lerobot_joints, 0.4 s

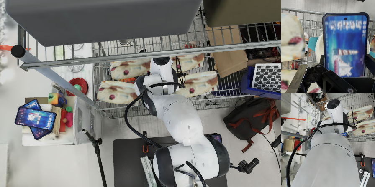R joints 4 39 3 -103 -4 137 -4, 618 71 95, -11 -3 -99, -23 97 -1, 79. Camera 339 165 1311, 19 0 -98, -1 -100 0
{"j1.pos": 4.2, "j2.pos": 39.5, "j3.pos": 2.8, "j4.pos": -103.3, "j5.pos": -3.9, "j6.pos": 136.8, "j7.pos": -3.6, "grip.pos": 90}

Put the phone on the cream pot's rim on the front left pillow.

{"j1.pos": 4.0, "j2.pos": 38.4, "j3.pos": 3.0, "j4.pos": -103.5, "j5.pos": -3.6, "j6.pos": 134.7, "j7.pos": -3.8, "grip.pos": 43}
